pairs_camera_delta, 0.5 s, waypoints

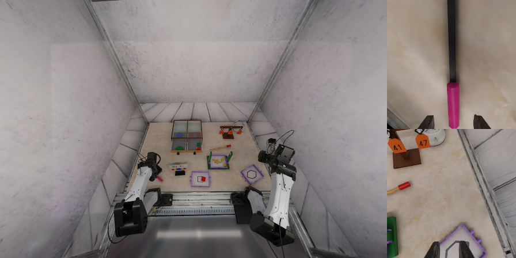R 454 165 712, 19 -6 98, 97 19 -17, 21. L -283 343 811, -12 56 82, 59 -62 51, 38. Camera 902, 0 -65 -76

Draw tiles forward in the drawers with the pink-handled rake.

R: position x=+0 y=+1 z=+3 rotation rx=+0.0 ry=-0.3 rz=-0.3 | L: position x=-4 y=+1 z=+0 rotation rx=-0.7 ry=-1.1 rz=+0.0 grip=+1
